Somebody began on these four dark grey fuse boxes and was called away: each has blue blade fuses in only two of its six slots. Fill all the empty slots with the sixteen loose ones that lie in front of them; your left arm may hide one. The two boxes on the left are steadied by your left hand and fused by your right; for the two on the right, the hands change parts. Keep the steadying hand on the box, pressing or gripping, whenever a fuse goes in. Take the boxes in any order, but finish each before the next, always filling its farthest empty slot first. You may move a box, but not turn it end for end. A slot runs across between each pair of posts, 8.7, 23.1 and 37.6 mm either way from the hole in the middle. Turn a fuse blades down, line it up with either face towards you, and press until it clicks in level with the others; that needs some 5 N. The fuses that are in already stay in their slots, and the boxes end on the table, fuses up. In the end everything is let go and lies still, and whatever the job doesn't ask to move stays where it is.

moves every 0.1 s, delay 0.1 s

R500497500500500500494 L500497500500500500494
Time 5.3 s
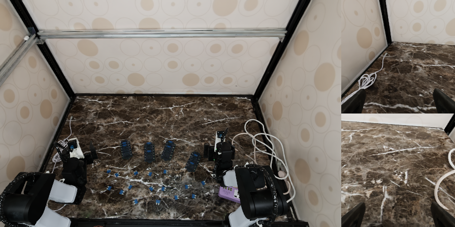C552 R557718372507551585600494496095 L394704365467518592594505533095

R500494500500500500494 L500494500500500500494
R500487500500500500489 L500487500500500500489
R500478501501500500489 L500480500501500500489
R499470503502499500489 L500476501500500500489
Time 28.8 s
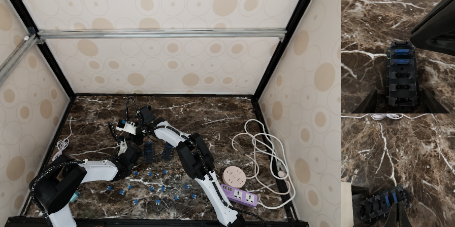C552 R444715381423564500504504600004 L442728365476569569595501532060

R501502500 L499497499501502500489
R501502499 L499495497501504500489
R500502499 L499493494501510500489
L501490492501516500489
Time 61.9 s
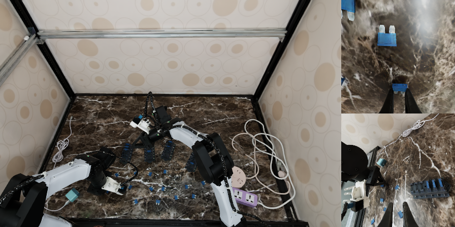C552 R458700363413542474504558581015 L424728323497600498480498402015

L501439513529459498500
L508441521533450492500
L512445529535444487500
L521453542536440479500
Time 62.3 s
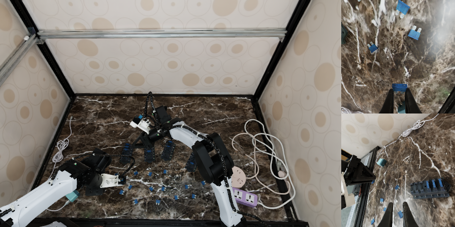C552 R458700363413542474504558581015 L425714324497597522516522404015

L530456554538438472500
L543462569541438463500
L552465580543439456500
L556470583540446454500
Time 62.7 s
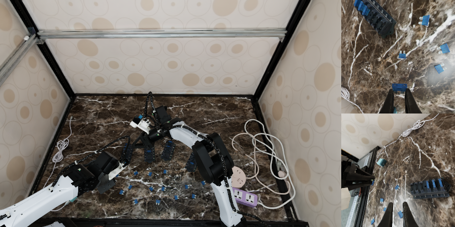C552 R458700363413542474504558581015 L433710333494589545566537435015

L556472581538453454500
L544468566533465462500
L535463552528476469500
L525457538523485478500
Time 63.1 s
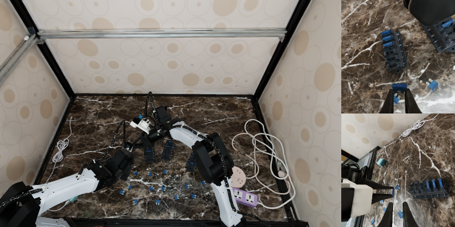C552 R458700363413542474504558581015 L444715348495579561594525476015

L519458529519491484500
L515463523516494489500
L514465520514496492500
L513467519513497493500
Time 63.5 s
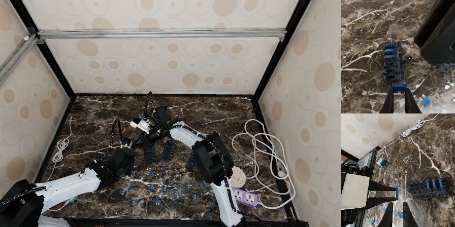C552 R458700363413542474504558581015 L447713352497574567598516487015

L513467518513498494500
L511471516511498494500
L506479510508499496500
L502488505504499498500
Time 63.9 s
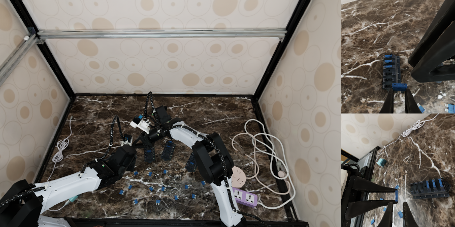C552 R458700363413542474504558581015 L450707356499568573599513489015

L501493501
L501495500
L501497499
hold
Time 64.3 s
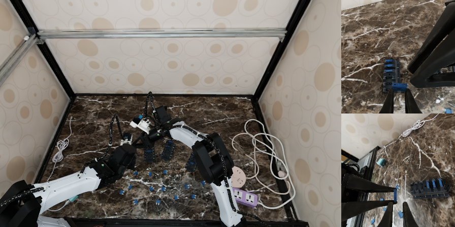C552 R458700363413542474504558581015 L450705357499566575599512491015

hold
L499502499
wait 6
R497499500
R493500499
